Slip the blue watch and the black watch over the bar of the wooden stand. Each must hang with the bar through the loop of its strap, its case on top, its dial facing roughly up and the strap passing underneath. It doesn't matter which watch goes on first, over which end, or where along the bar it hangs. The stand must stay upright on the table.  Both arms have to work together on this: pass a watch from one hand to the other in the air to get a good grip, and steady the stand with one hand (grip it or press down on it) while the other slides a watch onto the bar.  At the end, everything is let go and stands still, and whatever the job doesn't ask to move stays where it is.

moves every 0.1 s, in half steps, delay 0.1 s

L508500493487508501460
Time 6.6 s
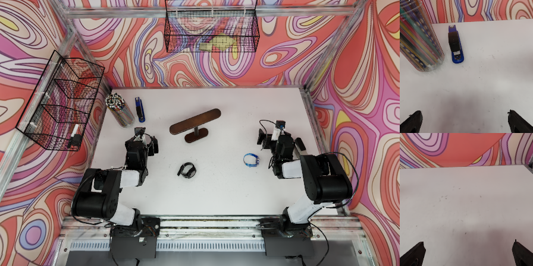C561 R577720374502536593600504497093 L426720367487542590599509510093

L518498486474516500460
L533492476464522501460
L545488471460526501475
L559502455451528502485
L570518438445530503500
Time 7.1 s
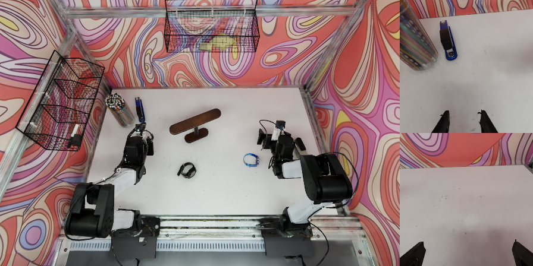C561 R577720374502536593600504497093 L430716364495555583599510499029

L578520426443528503500
L575514423446526504500
L553510438458518504500
L549506440460516503500
L553504438460516501500
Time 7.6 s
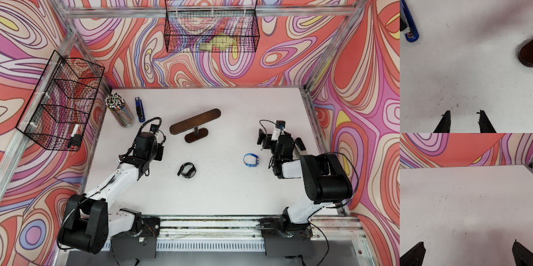C561 R577720374502536593600504497093 L444718353507576564597509479029

L550496448468514500500
L554496446466514501500
L555504439460514503500
L546504449467512503500
L545506450466512501500
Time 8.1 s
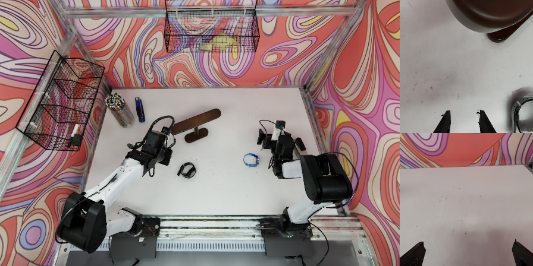C561 R577720374502536593600504497093 L455717345513586549594505467029

L538508450464510501500
L541506456467512503500
L538506461468512502500
L529508465470512501500
L524508469472510500500
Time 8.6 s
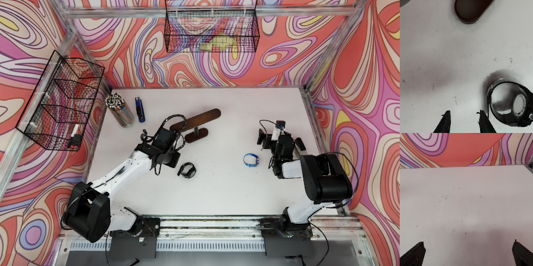C561 R577720374502536593600504497093 L463718339515593532591499458029

L521506472477510501500
L518502476481510501500
L515504479478512500500
L515508483475514501500
L513510484472516500500
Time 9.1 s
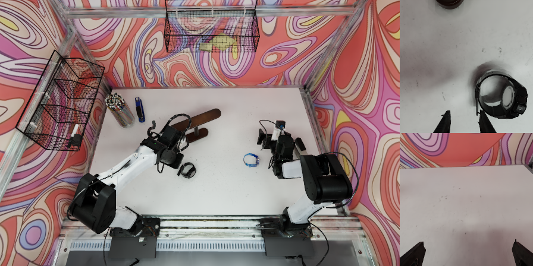C561 R577720374502536593600504497093 L467720336517597519589494454029

L510510483475514501500
L504504483481510501500
L501498487487506501500
L498494490492504501500
L499494492494502500500
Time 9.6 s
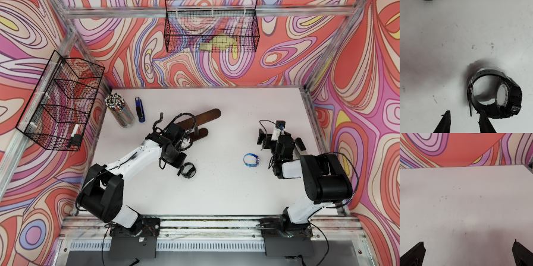C561 R577720374502536593600504497093 L469722335518598509586489449029

L498496494
L499496496
L499496496
hold
hold
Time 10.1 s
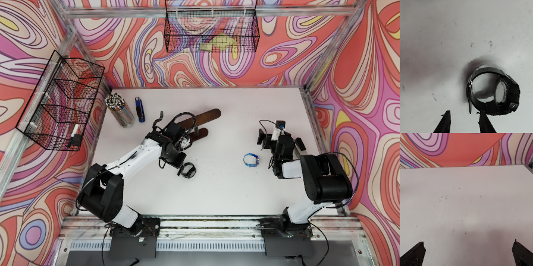C561 R577720374502536593600504497093 L469722334518598507585488449029

hold
hold
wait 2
L506516500
L514532499499500498500
L516548496497498497500
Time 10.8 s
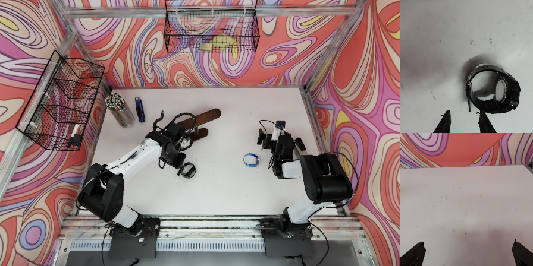C561 R577720374502536593600504497093 L469722334517598506585488449029

L515558494495498498500
L514558492
L517550495
R479490485494494513500 L516542496
R460480469489488526500 L514534497
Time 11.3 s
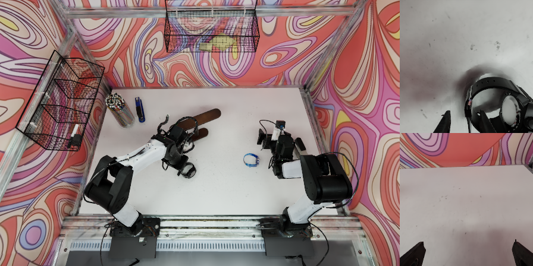C561 R577720373502537593600504497093 L471732334518598503585486450029

R441468455486484536500 L509526494
R425460448484482541500 L506520493
R434482453482484535500 L503516492
R456506466482490524500 L503514490499498498495
R478522478484494515500 L501514487498498501495
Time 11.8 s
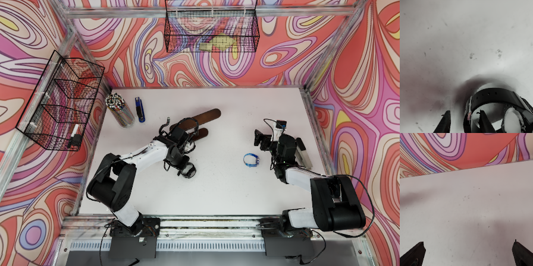C561 R567711367487539591597522505093 L472734335519598505585486450027

R488520486488498509500 L501514487498498501494
R491510493493498505500 L501512487498500501494
R492502497497498503500 L500510489498500501494
R492498497 L500504494498500501494
R493496499 L499502498500500500494
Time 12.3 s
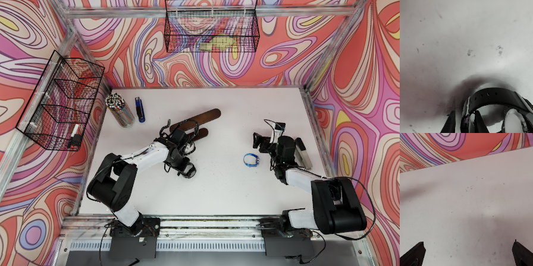C561 R567714365486544589597524504093 L472735334519598504585486450016

R494494500 L500500500500500500494
R496494501 L500500500500500500495
R498492501 L500500500500500500495
R501492502 L500500500500500500495
R501494502 L500500500500500500495
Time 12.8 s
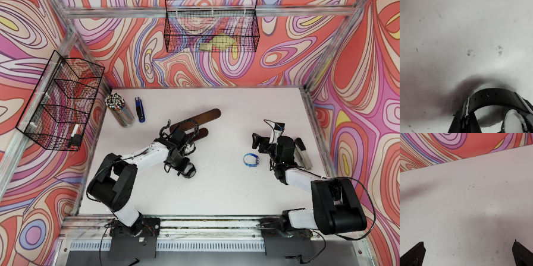C561 R566714365484544588597525504093 L472735334519598504585486450007

L499500498500500500495
L499500498500500500495
R479488485496496510495 L497488497498500501507
R455478468490492519495 L494474496
R440470457489488526494 L493466499
R435474451485488527494 L496444501503496492500
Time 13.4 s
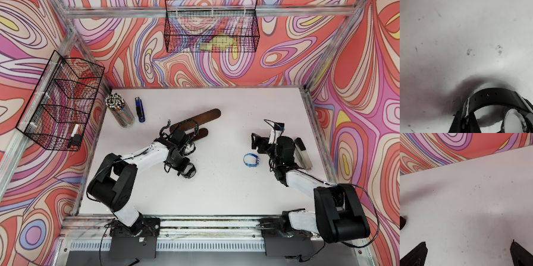C561 R560709361478542588594532509087 L471735333518598502586486450007

R436486448481490527494 L504424509509490484500
R435490446477490529494 L512410513512486476500
R435486446477490529500 L527406513511484474500
R435482451479490528500 L541410512509482473500
R434476453480492530500 L552410512509482473500
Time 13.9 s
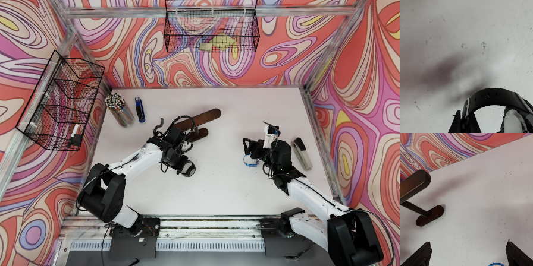C561 R546704351462545581586549514079 L473724332526596507587479456007

R432472458481492529500 L564420526508482471500
R433468462482492531500 L574426539510482470500
R437468465483494528500 L580434554510482470500
R439468471484494530500 L579444568512482470500
R441470476486494529500 L574454572510482470500
